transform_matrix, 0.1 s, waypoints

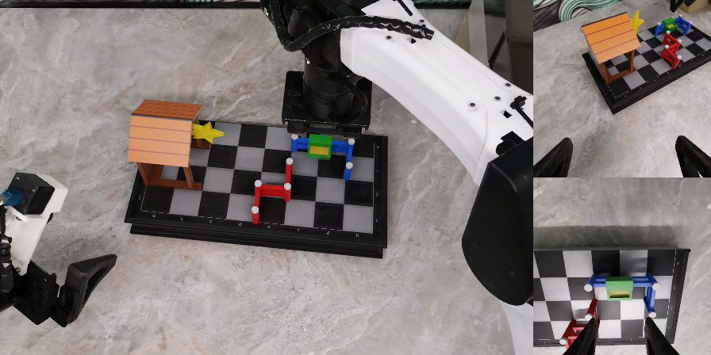R 396 -75 125, 16 -3 -99, -10 -100 1, 42. L 227 213 147, 68 -47 -56, -57 -82 -1, 92. Camera -24 -11 731, 50 1 -87, 1 -100 -1
right matrix: 0.983 -0.098 0.157 0.396 -0.095 -0.995 -0.027 -0.075 0.159 0.012 -0.987 0.125; gripper: 0.042
left matrix: 0.459 -0.568 0.683 0.227 -0.323 -0.823 -0.467 0.213 0.828 -0.006 -0.561 0.147; gripper: 0.092

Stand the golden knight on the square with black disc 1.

right matrix: 0.982 -0.089 0.169 0.396 -0.087 -0.996 -0.019 -0.074 0.170 0.004 -0.985 0.135; gripper: 0.041
left matrix: 0.456 -0.574 0.681 0.227 -0.331 -0.819 -0.469 0.213 0.826 -0.011 -0.563 0.147
